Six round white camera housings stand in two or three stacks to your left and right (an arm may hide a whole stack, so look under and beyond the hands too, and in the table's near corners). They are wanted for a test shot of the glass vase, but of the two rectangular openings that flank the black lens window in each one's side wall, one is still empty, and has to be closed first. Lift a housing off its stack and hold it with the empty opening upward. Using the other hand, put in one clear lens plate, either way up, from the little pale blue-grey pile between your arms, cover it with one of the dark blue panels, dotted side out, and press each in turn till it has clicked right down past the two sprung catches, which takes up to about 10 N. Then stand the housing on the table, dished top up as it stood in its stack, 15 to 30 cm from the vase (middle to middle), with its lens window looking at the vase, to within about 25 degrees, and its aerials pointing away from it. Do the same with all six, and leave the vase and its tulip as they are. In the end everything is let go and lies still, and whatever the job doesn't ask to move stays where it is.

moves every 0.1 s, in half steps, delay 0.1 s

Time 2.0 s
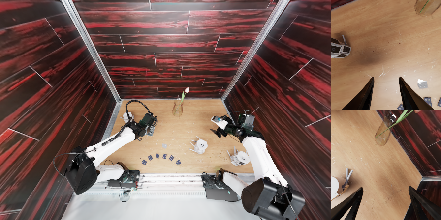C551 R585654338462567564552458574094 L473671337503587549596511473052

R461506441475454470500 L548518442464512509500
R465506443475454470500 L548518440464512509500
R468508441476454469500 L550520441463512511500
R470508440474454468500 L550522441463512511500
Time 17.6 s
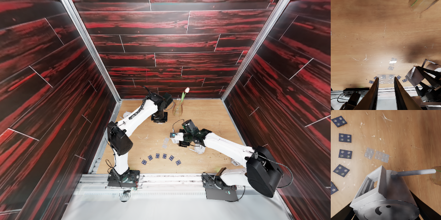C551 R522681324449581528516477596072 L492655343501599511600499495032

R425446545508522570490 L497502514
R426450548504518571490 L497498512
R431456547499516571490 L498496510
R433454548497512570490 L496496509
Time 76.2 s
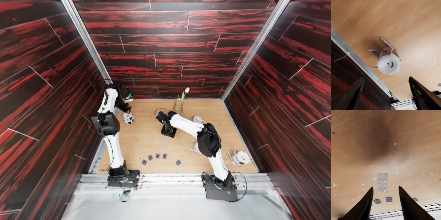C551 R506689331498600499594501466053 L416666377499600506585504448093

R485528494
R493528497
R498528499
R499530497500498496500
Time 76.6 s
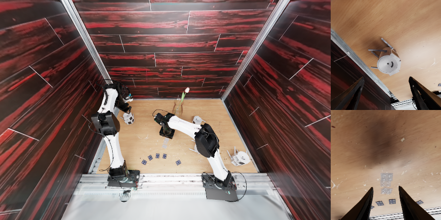C551 R504691331498600499594502466053 L416666377499600506585504448093

R500532496
R500530496
R500522494
R500516496
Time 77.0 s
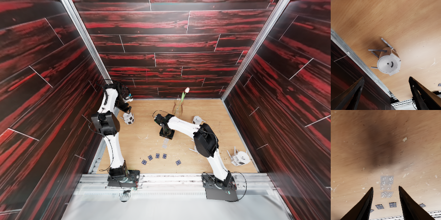C551 R504694331498600499594502466053 L416666377499600506585504448093

R500514496
R502514496
R502514494
R502512494
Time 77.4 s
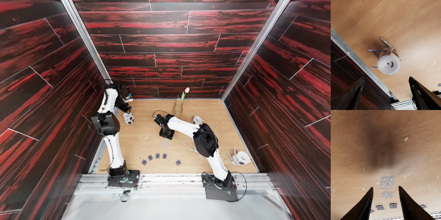C551 R503695330498600499594501466053 L416666377499600506585504448093

R503508497
hold
R503500503
hold
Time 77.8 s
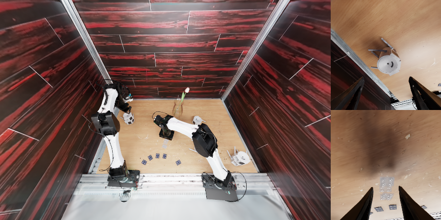C551 R503696330500600499594500467053 L416666377499600506585504448093

hold
hold
R501502498500502500466 L499514502496500500500
R502504496500504500466 L497530503492500499500
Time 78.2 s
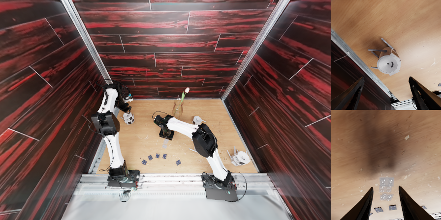C551 R504696330500600499594500467037 L416666377499600506585504448093

R502506494500504500483 L496544500487500499500
R500508494 L494558498484500498500
R497508497 L496568498484500498500
R496508498 L498570499486502498500
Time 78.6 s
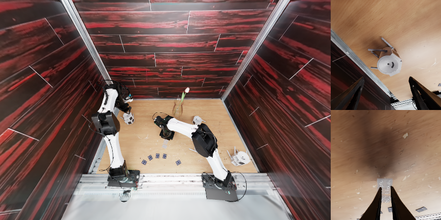C551 R504698329501600498594499466020 L416668377499600504585503448093

R496508500 L500566500490502498500
R496510500 L500564504494502500500
R496508500 L499562508
R496508500 L498556510
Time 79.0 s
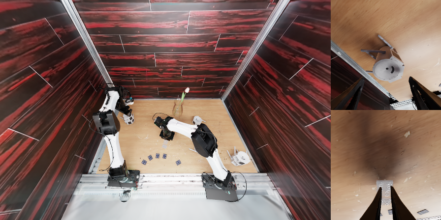C551 R504699329500600499594499466020 L416676375500600499585500448093

R498508499 L499540513
R496506498 L499538508
R498508499 L500534506
R498508499 L501536503
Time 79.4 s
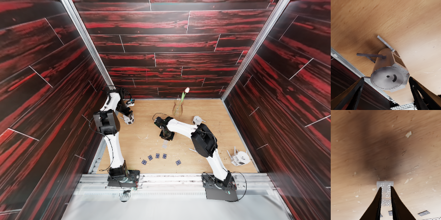C551 R504699329500600499594500466020 L416681375500600499585499448093

R498508499 L500522504
R496510498 L499518508
R498510499 L500518504
R498510499 L501520503
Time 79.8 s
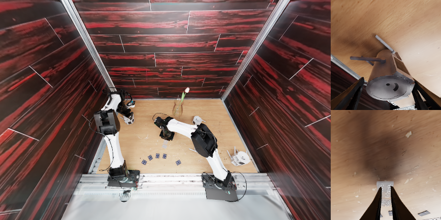C551 R504699329500600499594500466020 L416685375500600499585499448093

R498510499 L501518503
R498510499 L500508506
R498510499 L500502506
R498510499 L500500504
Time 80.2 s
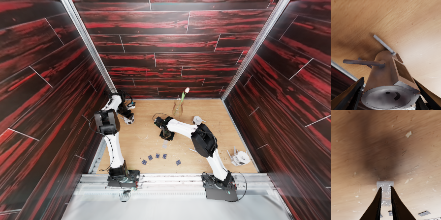C551 R504699329500600499594500466020 L416687375500600499585499448093

R498510499
R498510499
R498510499
R498510499
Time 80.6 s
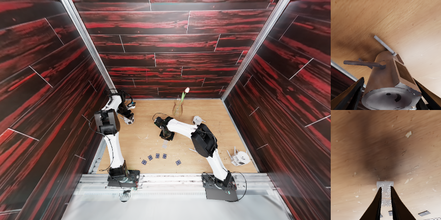C551 R504699329500600499594500466020 L416687375500600499585500448093

R498510499
R498510499
R498510499
R499510497
R498510499
R498500499 L502500501498500499460
R499492497 L502500501498500499460
R499486497 L501500503500500500460
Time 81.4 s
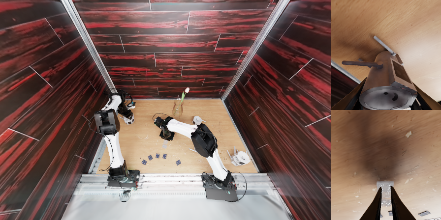C551 R504699329500600499594500466020 L416687375500600499585499447072

R498482499 L499500502500500500460
R498476499 L499500502500500500460
R498470499 L499500502500500500460
R498470499
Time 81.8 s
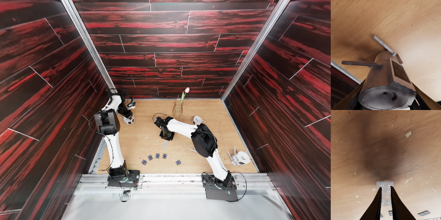C551 R504699329500600499594499466020 L416687375500600499585499447072

R498470499
R496474500
R496476500
R495478502501502503532
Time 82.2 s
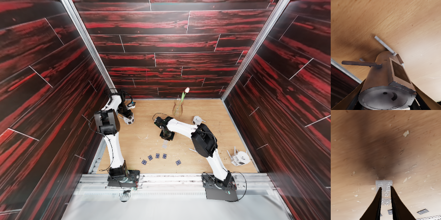C551 R505699329501600498594498466020 L416686376500600500585500447072

R495480502501500503532
R495480502501500503517
R495480502
R495480502
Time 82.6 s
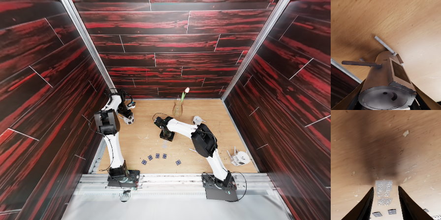C551 R505699329501600498594498465051 L416686376500600500585500447072

R495480502
R495480502
R495482502
R495484502
R498488499
R498490499
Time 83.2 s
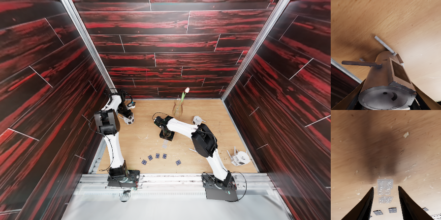C551 R504697329501600499594499465051 L416686376500600500585500447072

R498492499
R498492499
R496494500
R497494501
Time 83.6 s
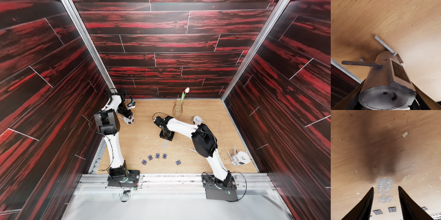C551 R504697329501600498594498465051 L416686376500600499585500447072

R497494501
R497494501
R497494501
R497494501
R497494501
R497496501
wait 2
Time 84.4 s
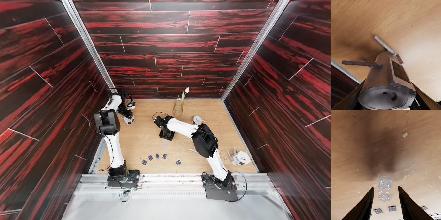C551 R504697329500600499594499465051 L416687376500600499585500447072

hold
R497508497 L500492500
R496514494 L500482500
R497518497 L500484500
R500524496 L501490498
R503526497 L500498494497544501490
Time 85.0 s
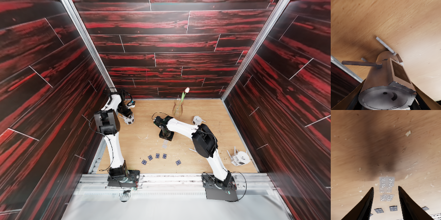C551 R503697329499600500594501466051 L416685376500600500585500447072

R507528494 L500500496497590501490
R507526494 L500500496498626499490
R507526492 L501500498500646500490
R507522494 L501508498500610500490
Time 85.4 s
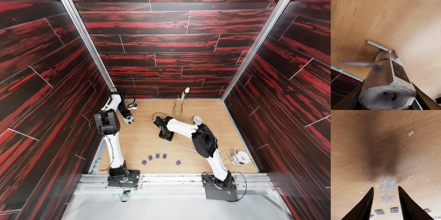C551 R503697329498600500594502466051 L416684376500600499551500414072

R507522492 L501518498500570500490
R509522493 L501518498500536500490
R509522493 L500518496498518499490
R507520494 L500512496498508499490
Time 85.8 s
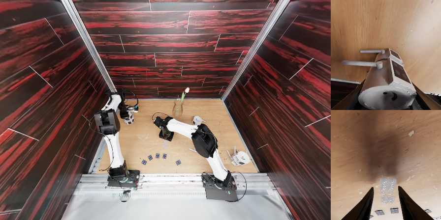C551 R503698329499600500594501466051 L416685376500600500524500403072

R506516496 L500510496
R503512497 L500510494498502499523
R503512497 L500512494498500499523
R503508499 L500510494498500499520
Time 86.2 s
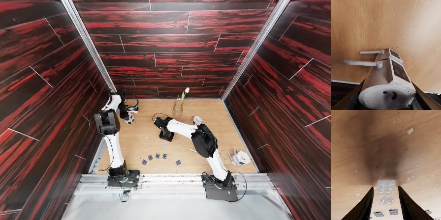C551 R503699329499600500594501465051 L416686376500600500523500403093

R503508499 L500506496
R503508499
R501508498
R501508498 L501476498
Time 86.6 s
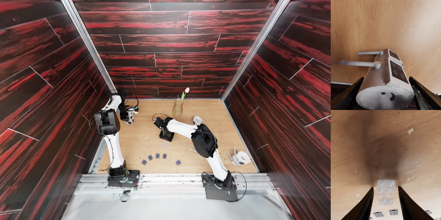C551 R503700329500600499594500465051 L416687376500600499523499403093

R500504500 L500456500
L500448500
L500446500
L503456493
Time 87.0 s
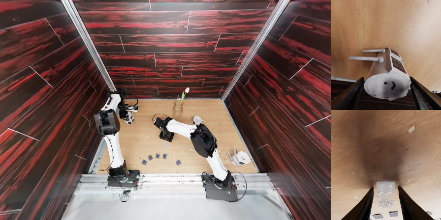C551 R504700328500600499594499465051 L416681377500600501523501403093

L502460490
L502466490
L502474490
L502478490
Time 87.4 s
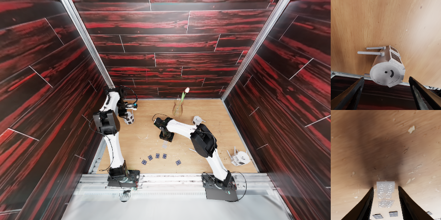C551 R504700328500600499594499465051 L416676376500600501523501403093

L502478494
L502480496
L502486494
L501492492
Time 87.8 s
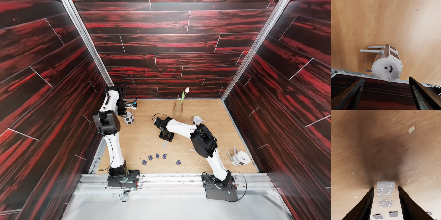C551 R504700328500600499594499465051 L416673376500600501523501403093

L500496494
L502498496496456500500
L501498498498410499500
L501498498498372499500
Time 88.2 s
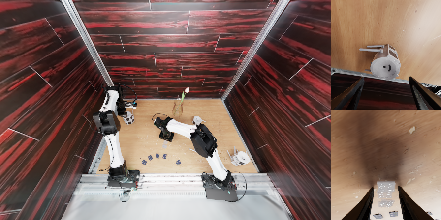C551 R503700329500600499594500465051 L416672376500600500536500407093

L501498498498352499500
L501498498498342499500
L501498498498336499500
L501498498498334499500
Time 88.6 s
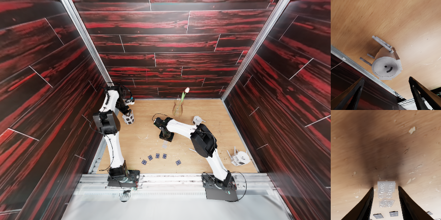C551 R503700329500600499594500465051 L416672376500600500588500452093

L500498500498334499500
L500498500497334501500
L498498499497332501500
L497498501499332502500
